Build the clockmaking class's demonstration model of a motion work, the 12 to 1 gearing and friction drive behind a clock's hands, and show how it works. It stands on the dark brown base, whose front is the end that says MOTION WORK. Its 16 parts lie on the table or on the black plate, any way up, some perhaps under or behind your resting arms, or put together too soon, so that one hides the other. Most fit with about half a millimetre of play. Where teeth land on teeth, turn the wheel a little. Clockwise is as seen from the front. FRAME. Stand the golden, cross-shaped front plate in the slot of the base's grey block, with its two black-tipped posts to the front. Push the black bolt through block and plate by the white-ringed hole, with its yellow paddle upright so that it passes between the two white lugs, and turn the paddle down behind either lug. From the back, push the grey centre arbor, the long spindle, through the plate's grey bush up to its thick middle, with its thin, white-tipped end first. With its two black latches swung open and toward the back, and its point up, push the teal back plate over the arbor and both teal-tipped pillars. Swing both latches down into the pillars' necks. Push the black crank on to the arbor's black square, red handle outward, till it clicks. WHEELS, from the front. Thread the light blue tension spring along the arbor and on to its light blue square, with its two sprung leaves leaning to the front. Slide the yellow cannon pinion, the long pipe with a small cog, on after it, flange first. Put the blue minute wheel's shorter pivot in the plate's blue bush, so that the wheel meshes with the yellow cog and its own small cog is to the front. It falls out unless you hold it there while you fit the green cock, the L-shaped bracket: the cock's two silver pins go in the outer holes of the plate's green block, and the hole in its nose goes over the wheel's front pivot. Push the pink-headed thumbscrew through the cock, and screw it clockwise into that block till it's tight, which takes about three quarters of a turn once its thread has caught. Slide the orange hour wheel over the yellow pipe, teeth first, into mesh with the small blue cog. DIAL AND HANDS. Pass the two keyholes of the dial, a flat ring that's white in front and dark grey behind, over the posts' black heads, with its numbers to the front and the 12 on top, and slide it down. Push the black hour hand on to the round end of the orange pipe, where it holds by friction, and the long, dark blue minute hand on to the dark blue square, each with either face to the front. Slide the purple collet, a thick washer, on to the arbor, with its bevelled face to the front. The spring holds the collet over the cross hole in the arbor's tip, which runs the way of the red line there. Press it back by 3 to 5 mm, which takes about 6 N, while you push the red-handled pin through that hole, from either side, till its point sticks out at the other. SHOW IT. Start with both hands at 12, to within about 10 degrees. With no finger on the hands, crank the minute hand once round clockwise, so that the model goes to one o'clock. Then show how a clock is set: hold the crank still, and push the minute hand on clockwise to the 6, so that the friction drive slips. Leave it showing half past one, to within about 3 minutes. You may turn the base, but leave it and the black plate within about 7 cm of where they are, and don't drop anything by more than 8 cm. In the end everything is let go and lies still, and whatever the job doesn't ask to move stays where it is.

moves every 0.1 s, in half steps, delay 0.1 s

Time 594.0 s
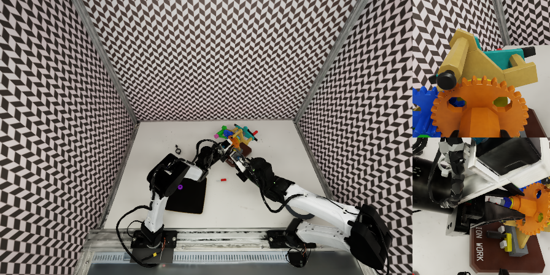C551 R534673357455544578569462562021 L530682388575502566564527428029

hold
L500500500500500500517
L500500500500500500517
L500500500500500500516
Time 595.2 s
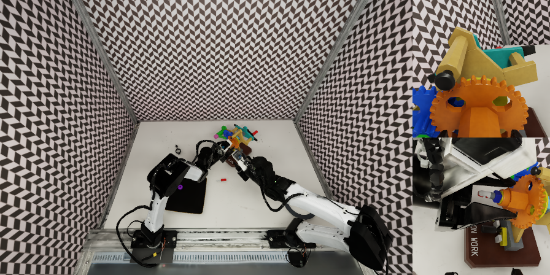C551 R540675360462547580573462557038 L529685386575503566563527427045

R561516510488518501500 L464472468504500496500
R567520507486520501500 L453460461506502494500
R581524510482524501500 L440460450506502496500
R562524504484520501500 L454464467506500496500
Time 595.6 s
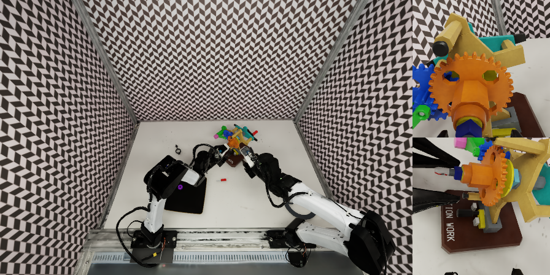C551 R551676364472550582580465549038 L524685381575505566563526427045

R558528496482518501500 L464444466505506490500
R560528494482518501500 L473426460505510486500
R574528495482524501500 L468410448505514484500
R562524494484520501500 L475422458503512484500
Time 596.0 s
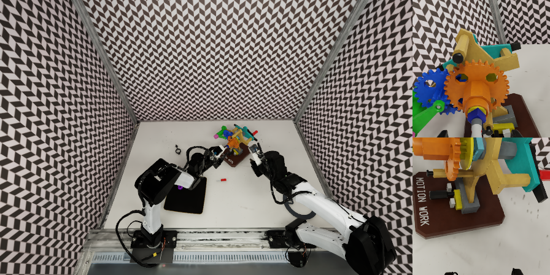C551 R562679365482556581585467542038 L520676375576499564563526426045

R557526488484518503500 L475432456501514486500
R563528484482520503500 L474448450495516488500
R575528483482524505500 L470442440495518488500
R557528482484520503500 L474450450495516490500
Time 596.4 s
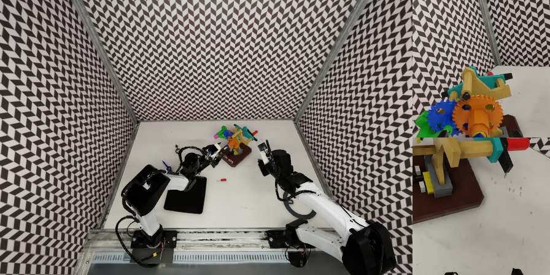C551 R573681364491560579590470533039 L517664369580490559560524423045

R552530476482518505500 L474454448495518490500
R554532472480520505500 L474466442491518493500
R566534469480524507500 L469466432491520493500
R554530472482520505500 L474470444494516494500
